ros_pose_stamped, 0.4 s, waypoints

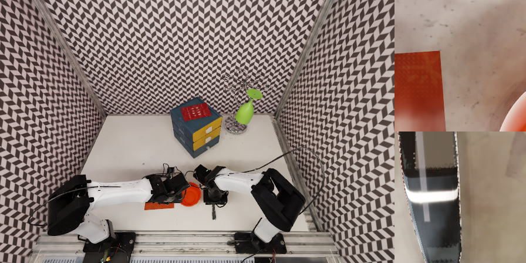R 162 -132 16, -3 -4 -100, 0 -100 4, 36. L 181 53 49, 31 -9 -94, 1 -99 10, 41. Camera -118 -63 870, 64 1 -77, 1 -100 -1
right_pose: {position: {x: 0.1623, y: -0.1317, z: 0.0160}, orientation: {x: 1.000, y: -0.002, z: -0.016, w: 0.018}}
right_gripper: {position: 0.0356}
left_pose: {position: {x: 0.1808, y: 0.0532, z: 0.0487}, orientation: {x: 0.986, y: 0.015, z: 0.158, w: 0.050}}
left_gripper: {position: 0.0408}

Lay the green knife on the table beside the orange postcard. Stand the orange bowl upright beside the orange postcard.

right_pose: {position: {x: 0.1633, y: -0.1508, z: 0.1210}, orientation: {x: 1.000, y: 0.003, z: -0.013, w: 0.014}}
left_pose: {position: {x: 0.1755, y: 0.0635, z: 0.1544}, orientation: {x: 0.984, y: 0.017, z: 0.163, w: 0.068}}
left_gripper: {position: 0.0423}
